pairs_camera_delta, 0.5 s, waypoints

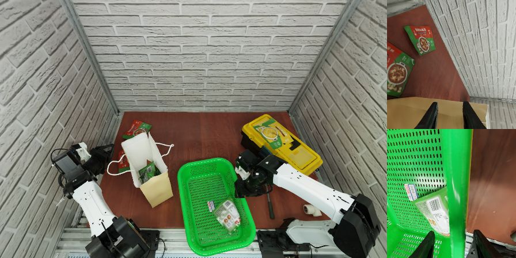R 206 278 775, -20 66 73, 96 0 27, 46. L -343 85 763, 23 -47 85, 37 -77 -52, 30. Camera 883, 0 -63 -78

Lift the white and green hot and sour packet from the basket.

R: position x=+28 y=-46 z=-55 rotation rx=+10.2 ry=-13.2 rz=-10.3 grip=-1 | L: position x=+47 y=-46 z=-87 rotation rx=+0.7 ry=-3.4 rz=+29.5
